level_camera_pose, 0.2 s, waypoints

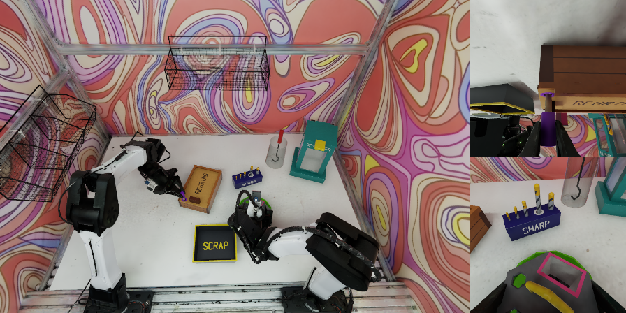R 75 796 418, 10 43 90, 99 0 -11, 79. L -203 778 463, 57 81 -17, 28 1 96, 13. Camera 874, 0 77 64, 100 0 0
R519699355510543590599500489079 L449694366557581483528501596013

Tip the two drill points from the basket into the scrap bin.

R519699355510543590599500489038 L449696366556581483528501596000
